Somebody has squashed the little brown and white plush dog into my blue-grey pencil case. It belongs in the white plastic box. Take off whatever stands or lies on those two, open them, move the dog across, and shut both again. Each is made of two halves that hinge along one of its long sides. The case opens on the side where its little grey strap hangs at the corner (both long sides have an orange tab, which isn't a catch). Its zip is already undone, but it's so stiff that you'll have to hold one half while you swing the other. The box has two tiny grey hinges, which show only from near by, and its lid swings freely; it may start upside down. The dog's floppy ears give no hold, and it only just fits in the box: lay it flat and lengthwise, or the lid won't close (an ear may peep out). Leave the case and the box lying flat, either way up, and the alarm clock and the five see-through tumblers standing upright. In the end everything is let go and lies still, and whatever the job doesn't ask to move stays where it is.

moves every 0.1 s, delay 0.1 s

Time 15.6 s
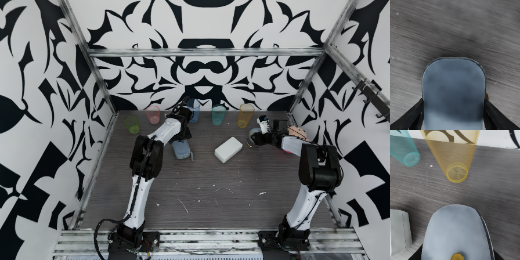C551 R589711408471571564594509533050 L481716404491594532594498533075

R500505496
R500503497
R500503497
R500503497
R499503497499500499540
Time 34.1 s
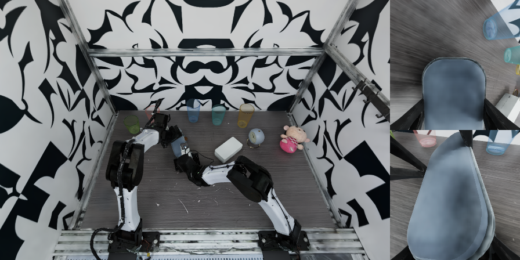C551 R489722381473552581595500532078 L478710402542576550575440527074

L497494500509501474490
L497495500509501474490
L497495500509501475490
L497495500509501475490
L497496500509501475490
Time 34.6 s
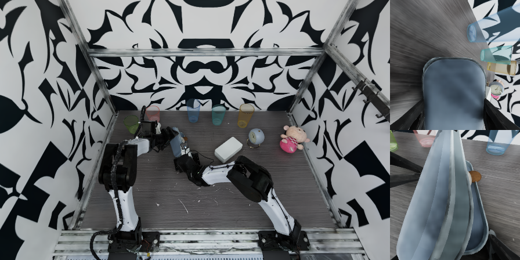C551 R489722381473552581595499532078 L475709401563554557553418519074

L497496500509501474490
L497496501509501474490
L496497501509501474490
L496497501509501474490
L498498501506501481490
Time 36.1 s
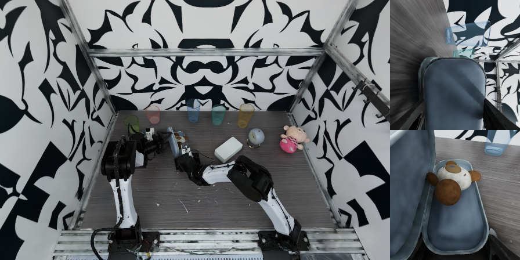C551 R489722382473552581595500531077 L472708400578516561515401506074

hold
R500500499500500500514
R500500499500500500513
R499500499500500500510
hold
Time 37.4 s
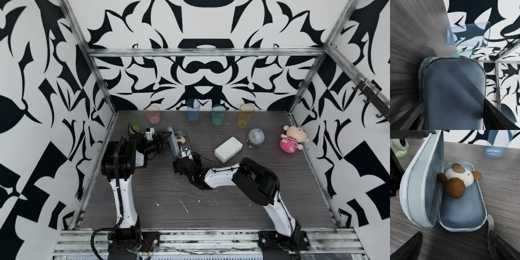C551 R489714374470550581594503534089 L472708400577516561515401507074

R516499488499503496500
R515506493498503495500
R513508496498502495500
R512507497499502495500
R512502505492498498460
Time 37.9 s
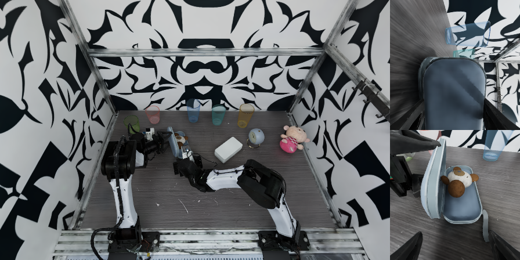C551 R490712372470550581594503533089 L472708400577516561515401506074

R511497513485494500460
R508492520480490503478
R504485526477489506500
R499485525475486507500
R495490518475484506500
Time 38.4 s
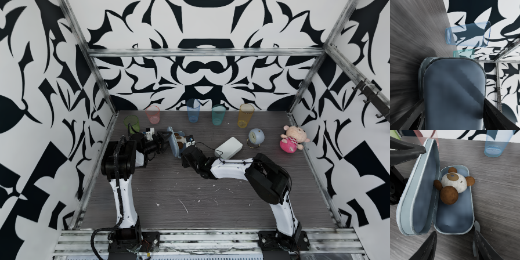C551 R493708382463562569592514537049 L472708401577516561515401507074

R495499506479486503500
R496512501479487501500
R497526500478487499500
R496530502479487499500
R498529500482489498500
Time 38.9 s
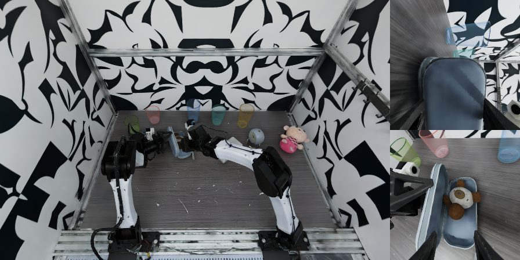C551 R489701389450570552585529543049 L472708401577516561515401507074

R501528498484491498500
R498526497486491499500
R496525497487491499500
R496526498487491500500
R498526499487492499500
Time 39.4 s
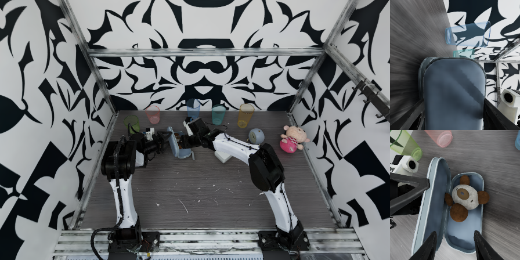C551 R488704391446574539582536545049 L472708401577516561515401507074

R500525499487492499500
R501523497490494499500
R502521494492495499500
R503520493493496498500
R502520494494496498500
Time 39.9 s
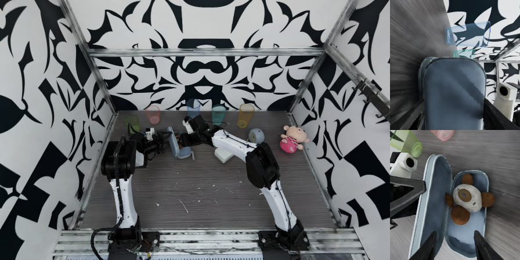C551 R487706392444576533580540545049 L472708401577516561515401507074

R503519496495496498500
R502518497495496498500
R502516498496497498500
R502510499497498499500
R501503499
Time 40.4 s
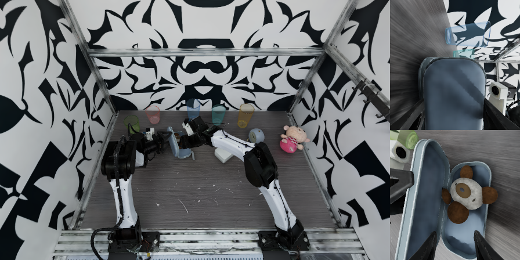C551 R488711391444579527580541545049 L472708401577516561515401507074

hold
R499498501
R499498501
hold
hold
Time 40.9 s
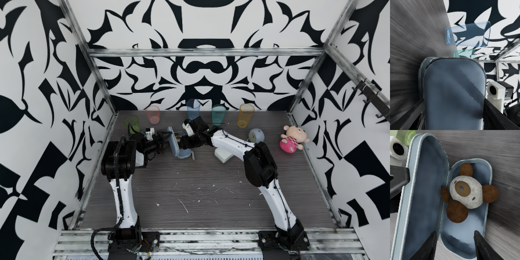C551 R488711391444578527579541546049 L472708401577516561515401507074

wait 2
R495507505
R490514511
R487521512
R487527508
R490523503
R492514503
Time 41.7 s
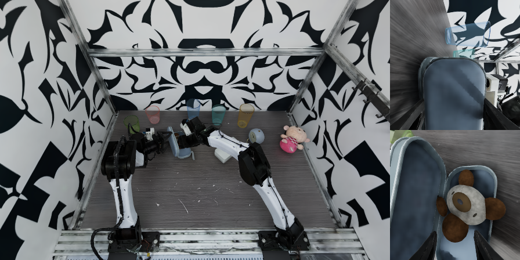C551 R484717396443578527579541546049 L472708401577516561515401507074

R494507501
R495504500
R497505498
R498506497
R498506496
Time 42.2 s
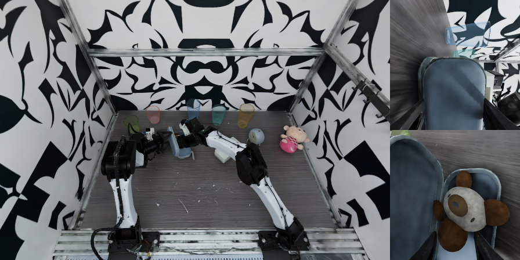C551 R482718397443577528578541546049 L472708401577516561515401507074

R498505496
R499505497
R499505497
R499505497500501499477
R499503498500501499477
R500502499500501499488
R501502500500501500495
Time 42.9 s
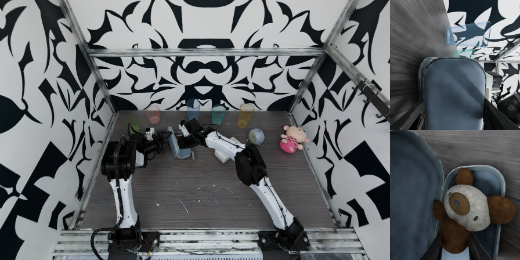C551 R482719396444578528579541545032 L472708401577516561515401507074

R501502500500500500495
R501502500500500500495
R503493500500500500505
R505485501
R511475503
R517465505
R525454508
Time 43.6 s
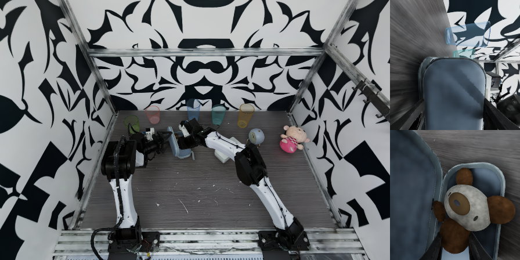C551 R482720396445579527580541545032 L472708401577516561515401507074

R532443510
R526446510502499502500
R519451510504500502500
R513461509505500502500
R506468504504499502500
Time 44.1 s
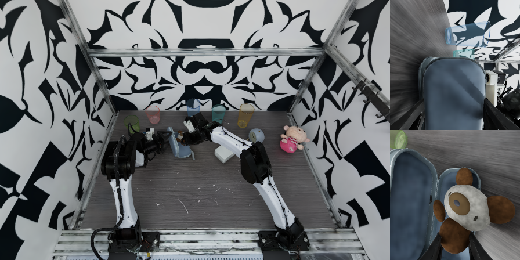C551 R490713398446581525581541542032 L472708401577516561515401507074

R503468503505499502500
R502468503505499503500
R501469504505499503500
R500475504504499503500
R499487502
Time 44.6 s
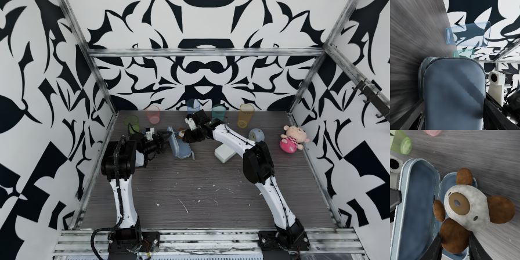C551 R491706399444579527580541545032 L472708401577516561515401507074

hold
R500505499
R500505499
R499505500
R499504500
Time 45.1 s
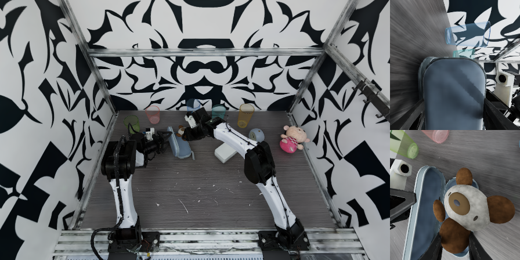C551 R491704399444578528579541546032 L472708401577516561515401507074

R499504500
R499504500
R500505500
R500504501
R500504501
R500504501
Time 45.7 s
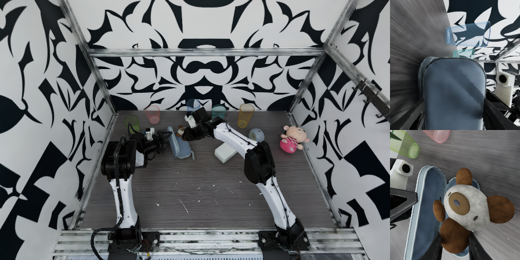C551 R490703399443578527579541546032 L472708401577516561515401507074

R500506500
R501507500
R501506500
R501506500
R501506500
R500506500
R500505500
R500503500
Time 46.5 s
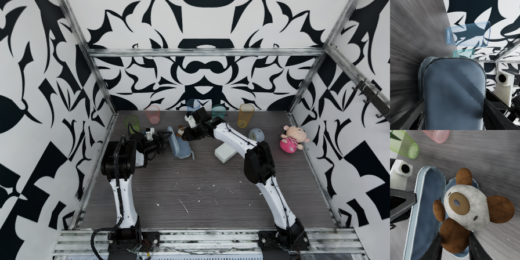C551 R490705399444578527579541546032 L472708401577516561515401507074

hold
hold
hold
R514499494500505500500 L502500500499500504490
R528499488500509500500 L504500501497500509490
R540495483501513500500 L505500501495500513490
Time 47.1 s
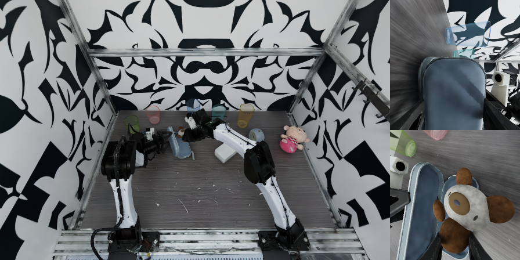C551 R494712395447581524581541542032 L473708401577517561517402507074

R530474495506512503500 L505500501495500512490
R529465500509513504500 L505502500495499513490
R531470499509513504500 L504504500495499515490
R539478492506514502500 L505502500495499516490
R531478496506512502500 L504502500495500514490
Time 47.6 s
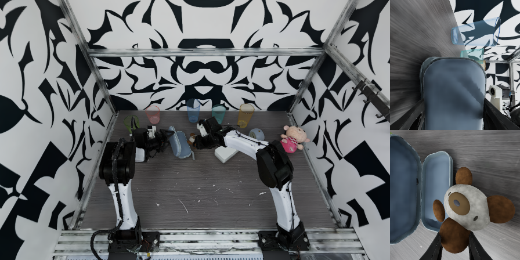C551 R509711388451582530586540531032 L474708401573532560532406512074

R530475498507512503500 L504502500495500514490
R532476495508512503500 L504502499495500515490
R540480489507513502500 L505503499494500517490
R532479494507511502500 L503503498495500514490
R531479496507511502500 L503503497495500514490
